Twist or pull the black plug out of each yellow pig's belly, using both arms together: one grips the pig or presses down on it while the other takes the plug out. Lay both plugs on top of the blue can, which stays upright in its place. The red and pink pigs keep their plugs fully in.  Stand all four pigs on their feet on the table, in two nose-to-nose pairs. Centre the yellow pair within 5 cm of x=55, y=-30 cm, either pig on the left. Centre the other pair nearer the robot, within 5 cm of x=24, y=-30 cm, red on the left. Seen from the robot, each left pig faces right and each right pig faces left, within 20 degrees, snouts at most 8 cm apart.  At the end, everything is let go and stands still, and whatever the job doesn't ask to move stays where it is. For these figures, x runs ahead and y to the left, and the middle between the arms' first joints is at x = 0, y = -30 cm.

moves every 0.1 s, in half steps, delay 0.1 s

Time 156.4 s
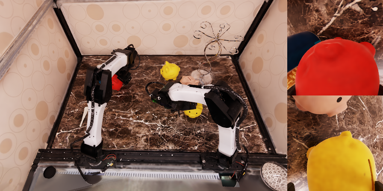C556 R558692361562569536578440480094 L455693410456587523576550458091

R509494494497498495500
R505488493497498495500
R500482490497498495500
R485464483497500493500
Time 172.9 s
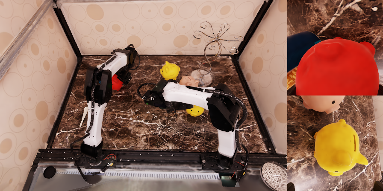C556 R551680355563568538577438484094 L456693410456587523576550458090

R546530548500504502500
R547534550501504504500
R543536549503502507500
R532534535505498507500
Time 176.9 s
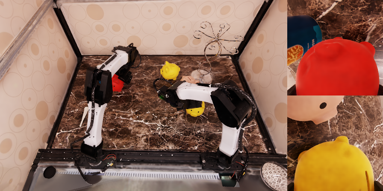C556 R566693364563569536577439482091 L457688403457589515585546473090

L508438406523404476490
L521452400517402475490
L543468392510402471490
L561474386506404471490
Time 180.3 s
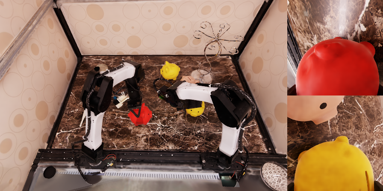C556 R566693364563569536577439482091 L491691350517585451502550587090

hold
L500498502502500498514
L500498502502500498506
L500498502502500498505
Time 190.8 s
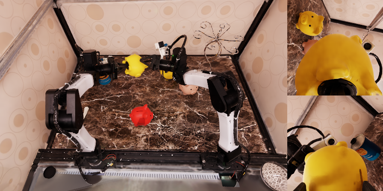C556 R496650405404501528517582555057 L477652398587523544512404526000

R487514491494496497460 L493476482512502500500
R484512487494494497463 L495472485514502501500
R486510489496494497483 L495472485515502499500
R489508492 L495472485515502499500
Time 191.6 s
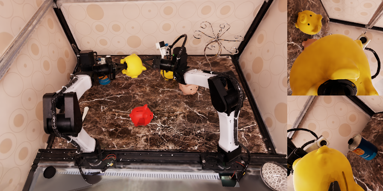C556 R496651405404503528518583553000 L476649395587522545513403522000

R498506500
R498504500
R500506500
R500506500 L500504500
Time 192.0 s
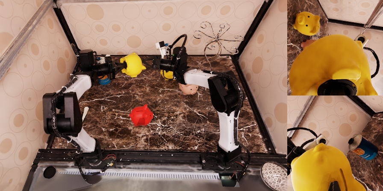C556 R496651405404503528518583553000 L476648396587521545513403520000

R500506500 L500504500
R500506500 L500504500
R500506502 L500504500
R500506500
R500506502
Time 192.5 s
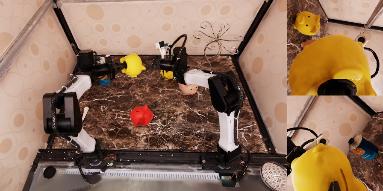C556 R496651405404503528518582554000 L476648395587521545512403521000

R500506502
R500506500
R500504500
R500504500
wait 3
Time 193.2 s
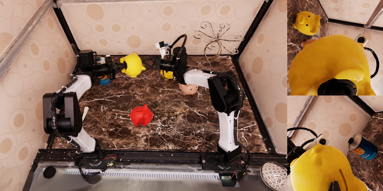C556 R496651405404503528518583553000 L476648395587521545512403521000

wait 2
R506500491507500497540
R514500482513498496540
R518500473522496492540
R518488469528494493540
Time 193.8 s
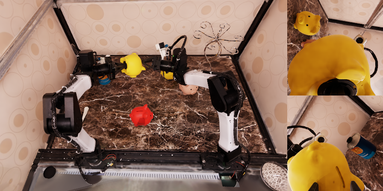C556 R496654404404504528520581555042 L476649395587521545512403521000

R516470471529494496540
R514456472531494498530
R513452474531494498513
R514456472531494498505
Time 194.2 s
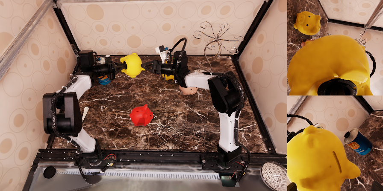C556 R497656400403506525521574564094 L476649395587521545512403521000

R513462474527496497500
R511466476525496497500
R511466476525496499500
R510466480518498500500
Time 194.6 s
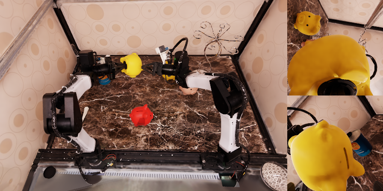C556 R498655398403506523521566572094 L476649395587521545512403521000

R509468483512498500500
R507466487510498502500
R506466489508498502500
R506466489508500502500
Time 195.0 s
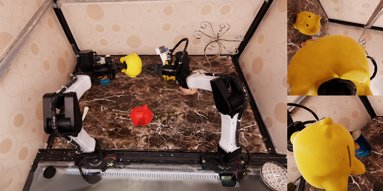C556 R498655397403506523521564574094 L476649395587521545512403521000

R506466489506500503500
R506472491
R505486495
hold
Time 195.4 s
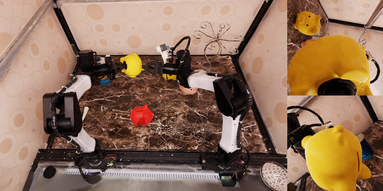C556 R498650396403504523520561577094 L476649395587521545512403521000

R502508500
R502506500
hold
hold
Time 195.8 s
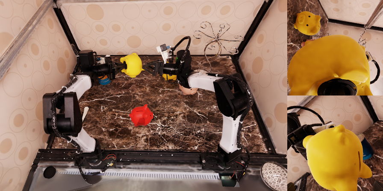C556 R499651396403504523520561576094 L476649395587521545512403521000

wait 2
R491502504504502501500
R483504505509502504500
R470504506517506507500
R460508508522506510500
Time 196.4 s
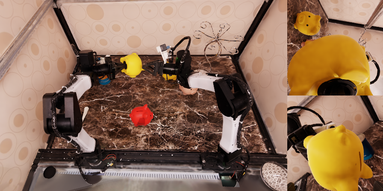C556 R498649395403502522519559578094 L476649395587521545512403521000

R457518512520508510500
R462524517518510510500
R468514520515510507500
R470504521511508504500
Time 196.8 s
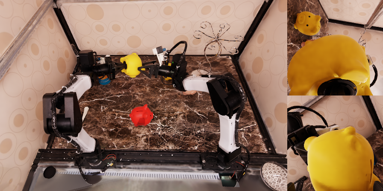C556 R492651395403497523518555582094 L476649395587521545512403521000

R471500521509506504500
R473498521508504502500
R476504520506504501500
R477508516506504501500
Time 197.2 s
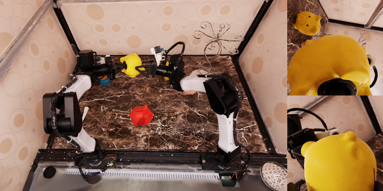C556 R490650397403494525518553583094 L476649396587521545512403521000

R477510512
R478510510
R480508508
R482508507
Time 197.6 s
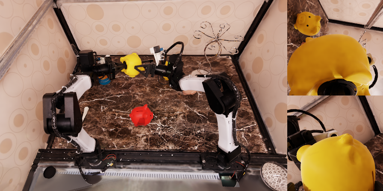C556 R489650398404494526519553583094 L476649396587521545512403521000

R483508505
R483508505
R485506503
R491502502
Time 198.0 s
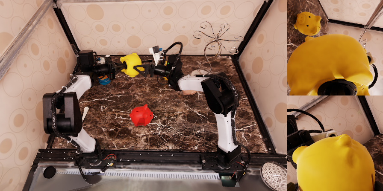C556 R487651398404494527520552583094 L476649396587521545512403521000

R496498501
R500496500
R500496500
hold
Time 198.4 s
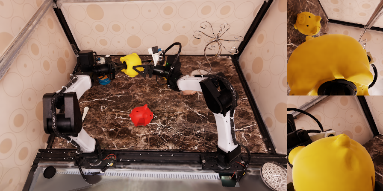C556 R487652399404494527520551583094 L476649396587521545512403521000

hold
hold
R500498498500498500484
R500498498500498500484
R498496498500498500487
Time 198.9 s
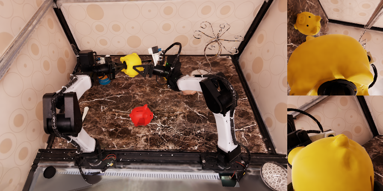C556 R487652399404494528521551583091 L476649396587521546512403521000

R498498498500498500489
R500498498500498500490
R500498498500498500490
R498498498500498500490
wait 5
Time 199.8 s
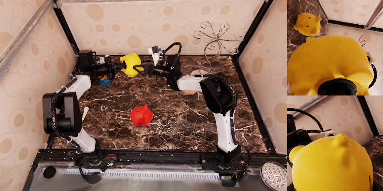C556 R487652399404494527520551583087 L475648396586521546512403521000

hold
L504502499
R498500498498500500494 L507502497
R498500498498500500494 L507500497
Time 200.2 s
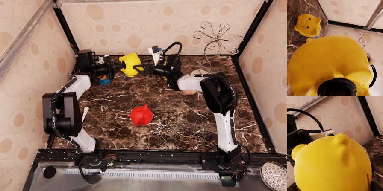C556 R487651399404494527520551584084 L474648396586521547512403521000

R498500498498500500495 L507502497
R498500498500500500505 L507502497
L504502499
L504502499
L505502497
L504502499
R498500498500500500514 L504502499
R498500498500500500512 L505502497
R498500498500500500508
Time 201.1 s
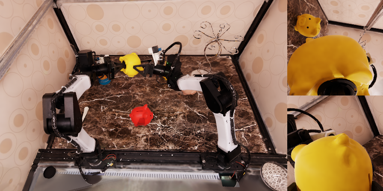C556 R487652399404494527520551583094 L476648396587521545512403521000

L493500503
L491502502
L491502502
R498500498507502505500 L491502502
R500502498515506509500 L491502502
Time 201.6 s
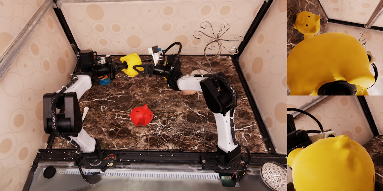C556 R487651399404494527520551583094 L476648396587521545512403521000

R500504498520508512500 L493502503
R498510498522508512500 L498502502
R496510499517504509500
R496508499511504506500
